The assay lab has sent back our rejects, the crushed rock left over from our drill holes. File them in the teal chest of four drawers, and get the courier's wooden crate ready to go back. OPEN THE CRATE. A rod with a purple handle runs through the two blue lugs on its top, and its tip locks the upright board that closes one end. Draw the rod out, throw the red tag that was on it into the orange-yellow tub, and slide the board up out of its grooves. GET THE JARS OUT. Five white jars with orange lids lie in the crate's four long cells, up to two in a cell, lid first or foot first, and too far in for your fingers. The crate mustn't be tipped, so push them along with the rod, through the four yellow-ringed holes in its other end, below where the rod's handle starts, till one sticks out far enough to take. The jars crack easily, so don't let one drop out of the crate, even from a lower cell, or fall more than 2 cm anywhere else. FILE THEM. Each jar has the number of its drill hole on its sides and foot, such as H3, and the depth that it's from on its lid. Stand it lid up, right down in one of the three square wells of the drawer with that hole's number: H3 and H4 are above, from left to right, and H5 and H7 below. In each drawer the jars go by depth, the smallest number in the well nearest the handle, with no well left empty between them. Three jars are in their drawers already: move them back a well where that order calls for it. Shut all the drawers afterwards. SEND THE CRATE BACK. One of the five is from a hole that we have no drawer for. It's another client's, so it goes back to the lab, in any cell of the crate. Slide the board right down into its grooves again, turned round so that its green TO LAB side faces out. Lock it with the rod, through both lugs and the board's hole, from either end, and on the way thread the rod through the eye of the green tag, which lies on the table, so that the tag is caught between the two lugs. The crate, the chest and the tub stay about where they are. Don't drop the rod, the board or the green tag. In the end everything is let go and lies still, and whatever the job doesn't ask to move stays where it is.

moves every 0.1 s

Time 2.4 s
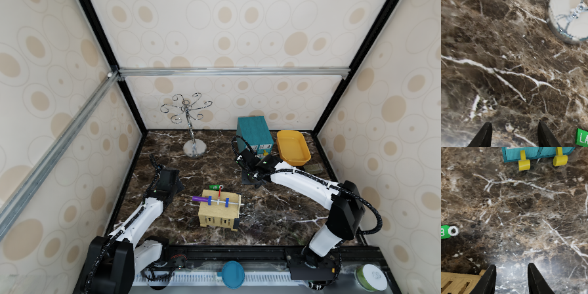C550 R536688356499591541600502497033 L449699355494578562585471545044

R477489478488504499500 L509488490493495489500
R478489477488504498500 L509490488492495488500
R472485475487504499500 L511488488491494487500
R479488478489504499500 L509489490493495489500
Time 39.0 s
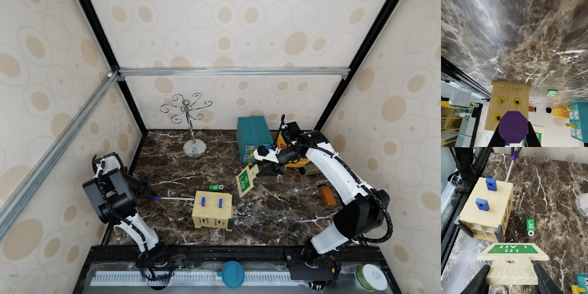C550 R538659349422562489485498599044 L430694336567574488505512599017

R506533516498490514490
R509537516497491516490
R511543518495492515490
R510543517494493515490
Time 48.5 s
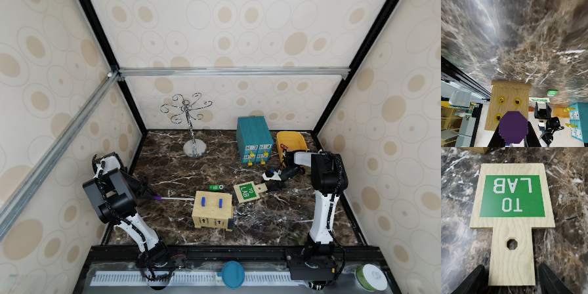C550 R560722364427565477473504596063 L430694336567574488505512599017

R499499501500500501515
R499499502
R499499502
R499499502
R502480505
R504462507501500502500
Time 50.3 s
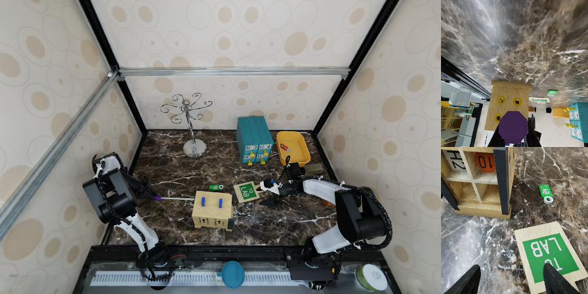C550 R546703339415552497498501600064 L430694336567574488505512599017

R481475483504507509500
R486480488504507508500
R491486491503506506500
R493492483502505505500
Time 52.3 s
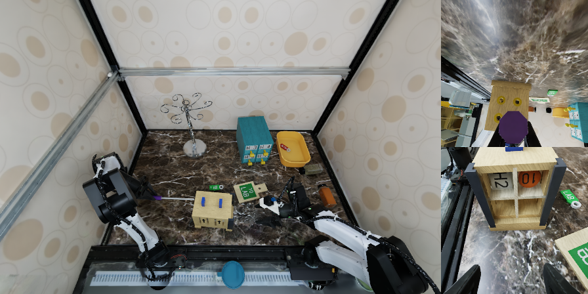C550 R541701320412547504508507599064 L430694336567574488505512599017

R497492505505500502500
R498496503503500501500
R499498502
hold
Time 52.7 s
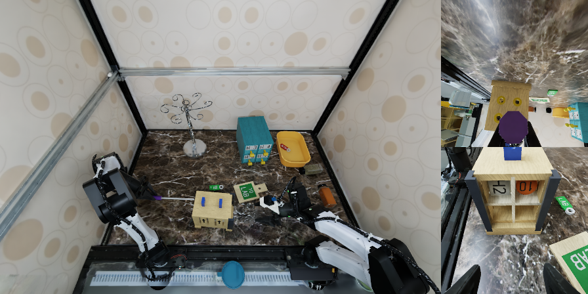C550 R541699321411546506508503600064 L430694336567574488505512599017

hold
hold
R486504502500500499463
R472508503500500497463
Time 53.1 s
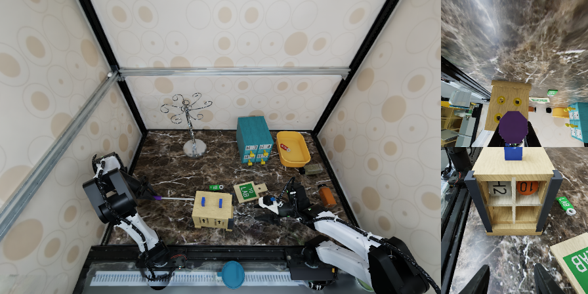C550 R540699321411546505508503600046 L430694336567574488505512599017

R461510505500501496481
R459509512501504496500
R459504519503506498500
R460499523505506500500
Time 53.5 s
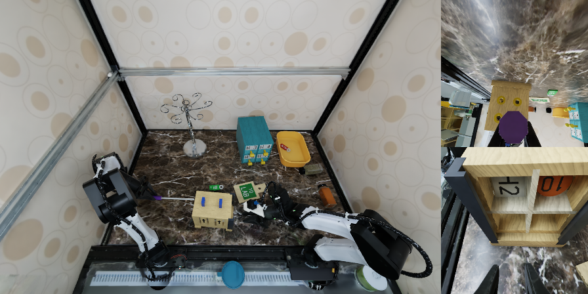C550 R527707319416554499503507600027 L430694336567574488505512599017

R470494521505506502500
R475495518505505503500
R478497515504504503500
R479500512503503502500
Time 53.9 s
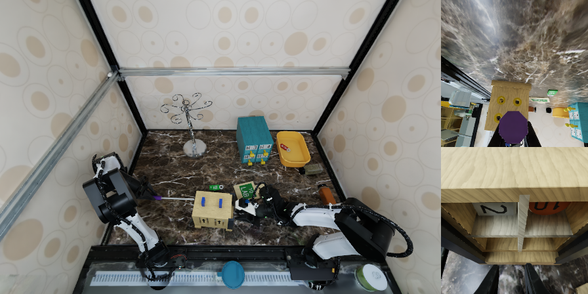C550 R520709321416555502506505600027 L430694336567574488505512599017

R481499511503503503500
R483497510503502503500
R485496510503502503500
R488495509503502503500
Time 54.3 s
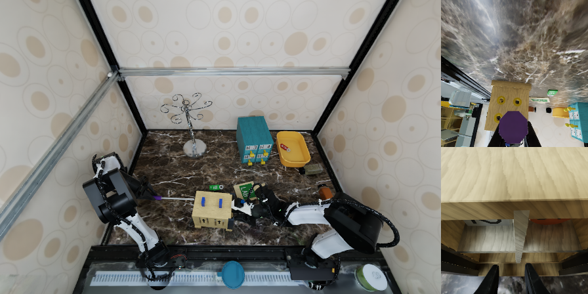C550 R516711322416554503507505600027 L430694336567574488505512599017

R488495508503501503500
R488497507503501502500
R487499507
R489498506502501502500
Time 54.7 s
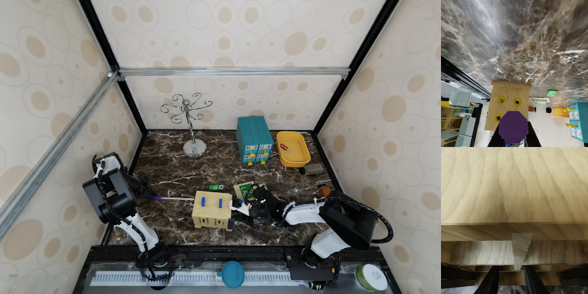C550 R514712323416554504507504600027 L430694336567574488505512599017

R492496507502501502500
R494494506502501502500
R494494506502501502473
R494494506502501502473
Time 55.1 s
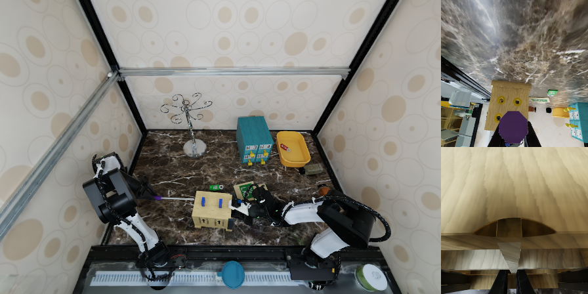C550 R514712324416554506509503600008 L430694336567574488505512599017

R494495504502500502491
R494495502
R494494502
R494494502
R494495502
R494495502
R494495502
R494495502
R494495502
R494495502
R494495502
R494495502
R499495502
R503495501
R507495501
R509495499
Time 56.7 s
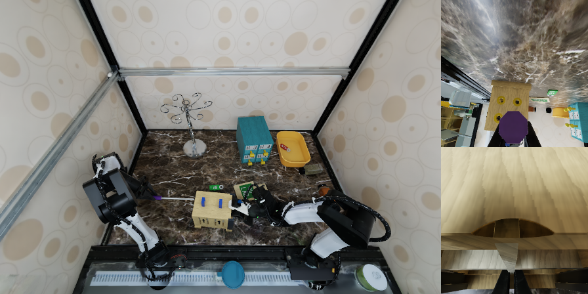C550 R514712324416554506508502600005 L430694336567574488505512599017

R511495498
R513495498
R515495498
R515495498498499502496
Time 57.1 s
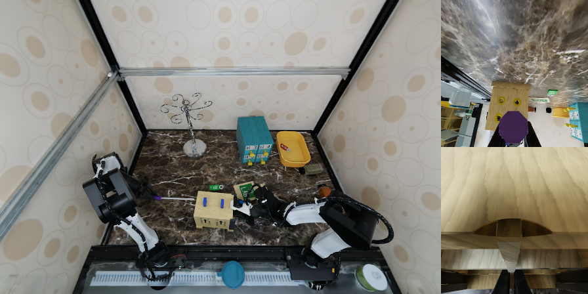C550 R516712324416554506508501600005 L430695336567574488505512599017

R512495498498499502496
R509495498
R507495498
R506495498
R506495498
R506495498
R506495498
R506495498
R506495498
R506495498
R506495498
R509495498
R512496498
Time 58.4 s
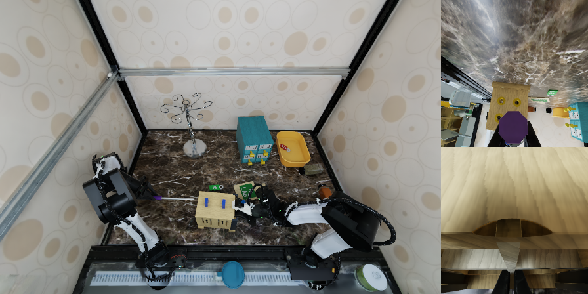C550 R517712324416554506508501600005 L430695336567574488505512599017

R514497499
R515498499
R512497499
R510497499
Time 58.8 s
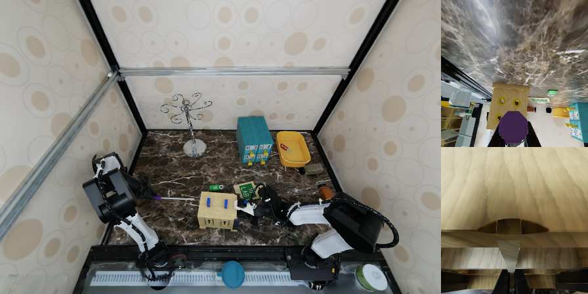C550 R519712324416554505507501600005 L430695336567574488505512599017

R508497499
R507497499
R507497499
R507497499
R507497499
R507497499
R507497499
R507497499
R507497499498501502520 L498514505503500505490
R507497499498501502520 L496529510505499510490
R507497499499501502515 L496528509505499510490
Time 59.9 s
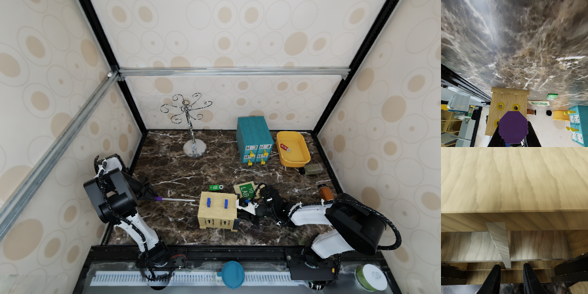C550 R521711324416553506508502600024 L430697336566575489505511599017

R512500490496497499500 L501528506503499510490
R520503483493495497500 L505527502502499509490
R526498488494495497538 L512518497500499505490
R526495492496494498538 L513508496500499503490
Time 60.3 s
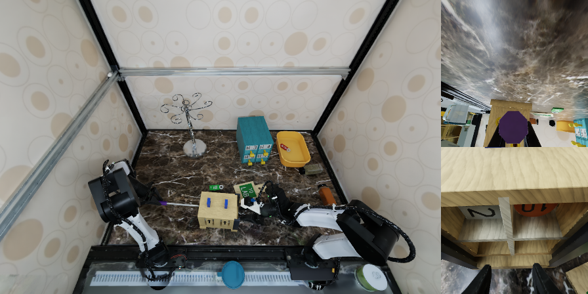C550 R526708323415552504508506600052 L434706335562577486506513599017

R519498493497494498520 L507500500502498502490
R514500496498495498500 L503498502502498502490
R509499500500496499500 L501498503502498502490
R508496506502498499500 L501499503502498502490
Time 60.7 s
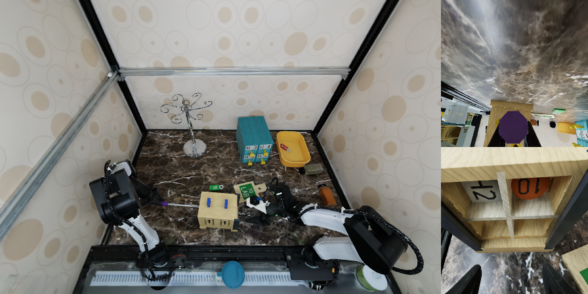C550 R532708323415553502507508599062 L435706334561578486505513599017

R505493508504499500500 L500499503502498501490
R503492508504499500500 L500499503
R503493508504499501500 L500499502
R503493508503499500500 L501499502
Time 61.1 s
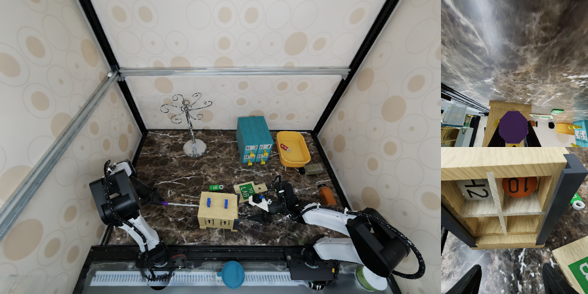C550 R534707326415552504509506599062 L435706335560579488504512599017

R502493509503499500500
R501493507503498500500
R500494505503498500500
R499496502502498500500
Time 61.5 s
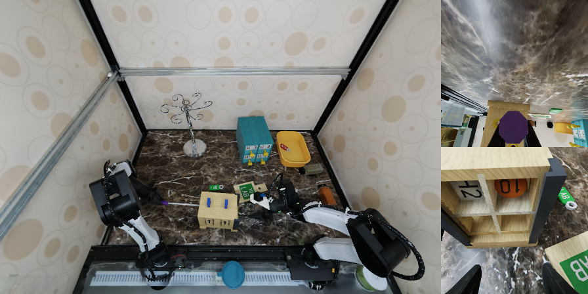C550 R535706327415552505509505599062 L435706335561579489503512599017

R498497501
R498496502
R498496502
R498497502
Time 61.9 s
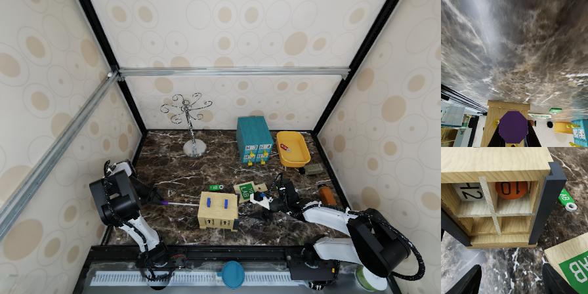C550 R535705328415552505508504600062 L435706335561579489503512599017

R499498501
hold
hold
hold
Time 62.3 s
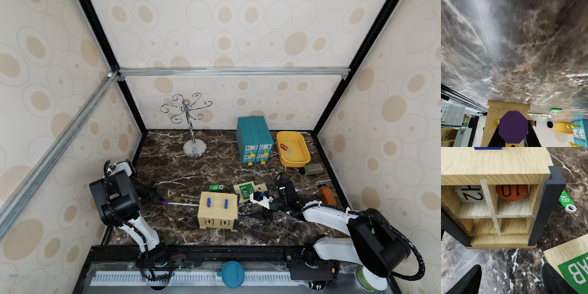C550 R534705328415552505508503600062 L435706335561579489503512599017

hold
hold
L500500499500501501490
hold
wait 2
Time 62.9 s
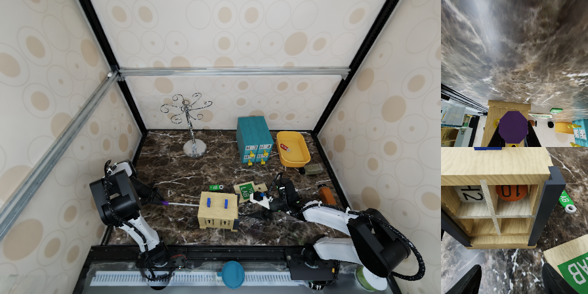C550 R534705328415552505507503600062 L436706335561579488504512599017

L501500501
L504500502
L506500502501499501490
L507500502
L508500502
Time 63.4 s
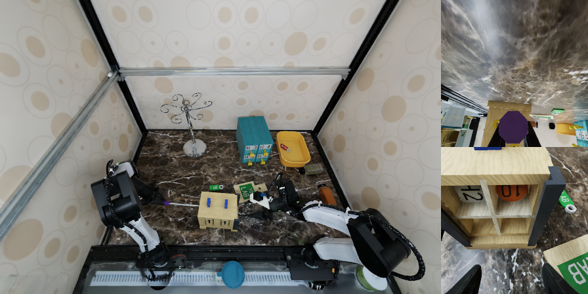C550 R534705328415552505507503600062 L437706335559580488505511599017

L509500502500499500490
L510501501
L510502500
L509501498498499497490
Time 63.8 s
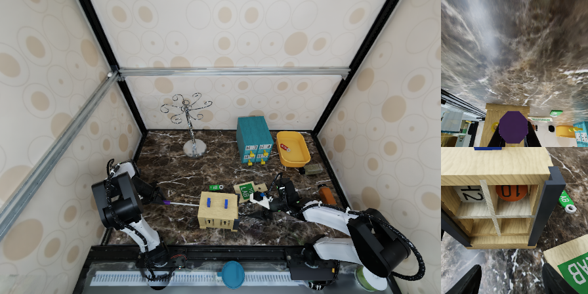C550 R534705328415552505507503600062 L437706336557581490504509599017

L509500498497499497490
L509499498497500497490
L509499498497500497490
L509499498497500497490
L509499498497500496490
L509499498497500496490
L502501498498500497490
L494502499498501497490
L490503500498501497490
L486503501498502498490
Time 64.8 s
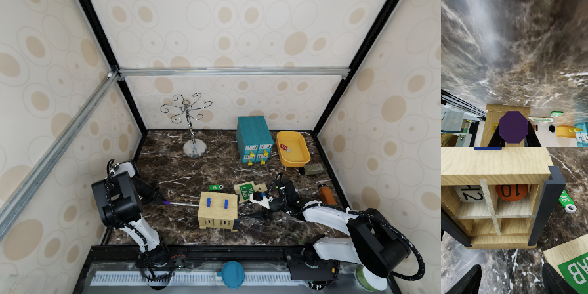C550 R534705328415552505507503600062 L436707336558581489505510599017

L483504502
L483504501498501500490
L488504499497501500490
L492503498497502500490
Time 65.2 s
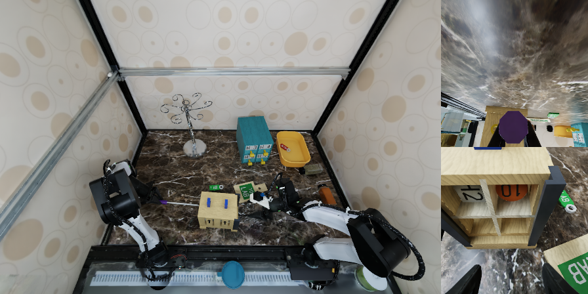C550 R534705328415552505507503600062 L433708337558581490504510599017

L498497495497502499490
L502492493496501499490
L505493494497501498490
L507494496
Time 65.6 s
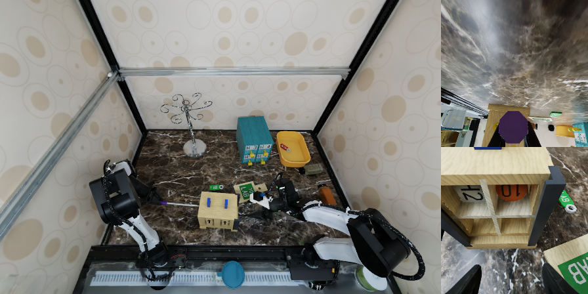C550 R534705328415552505507503600062 L433707336559580488505512599017

L507495498500500499490
L506496498
L505497498
L503498499
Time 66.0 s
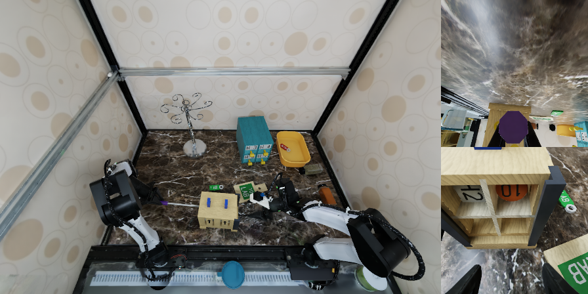C550 R534705328415552505507503600062 L435706335559580488505511599017

L503498499
L502498499
L502498499
L502498499
L502498499
L501499499
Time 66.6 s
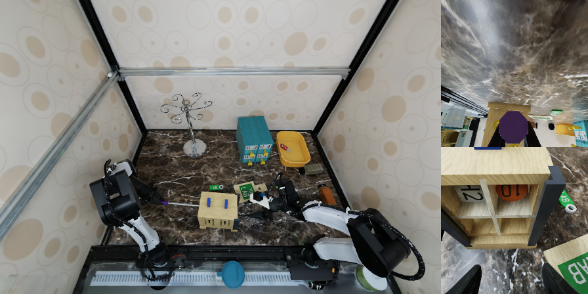C550 R534705328415552505507503600062 L435706335559580488505511599017

hold
hold
hold
L504501500
L507502501500499499490
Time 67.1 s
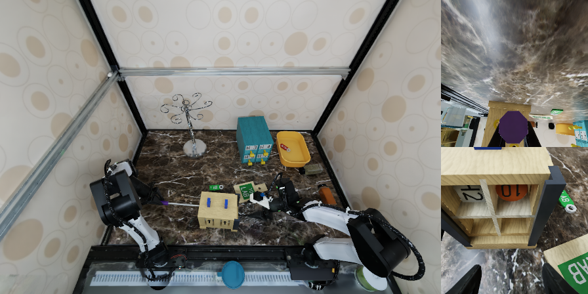C550 R534705328415552505507503600062 L435706335560579488505512599017

L507502501
L506502503
L506503504
L505504504
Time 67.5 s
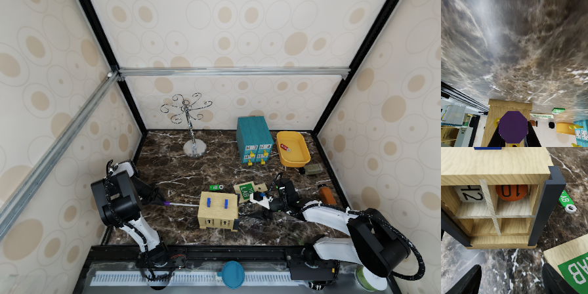C550 R534705328415552505507503600062 L437706334560579487504513599017

L507503504
L508502504501501501490
L508502504
L508503503
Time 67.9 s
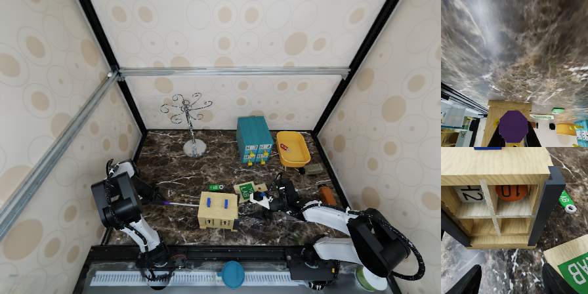C550 R534705328415552505507503600062 L437705335559580488505511599017

L508504503
L508505502
L508505502
L508504502
L508504502
L508504502
L501503500
L493502498498501499490
L489501497497501500490
L485500496496502500490
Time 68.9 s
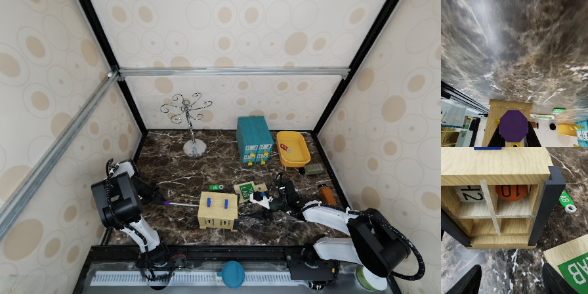C550 R534705328415552505507503600062 L437705334559580488505512599017

L482501499498502501490
L481502500
L485503500
L489504500499503502490
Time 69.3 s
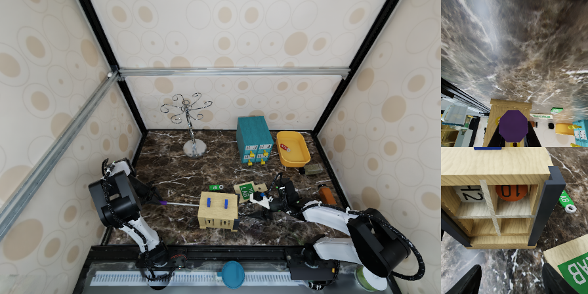C550 R534705328415552505507503600062 L434704334559580487504513599017

L491504500499503501490
L495505501
L498506502500502501490
L500507503
L503508504501501501490
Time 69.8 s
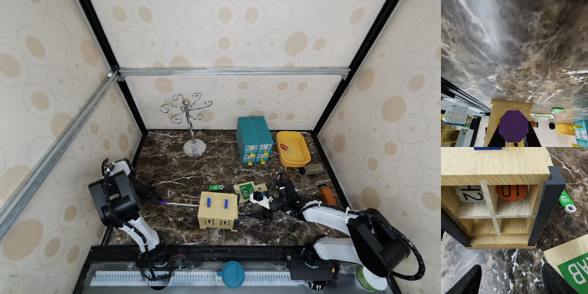C550 R534705328415552505507503600062 L434704334559580487505513599017

L504508504
L503508504
L500506505
L498505506
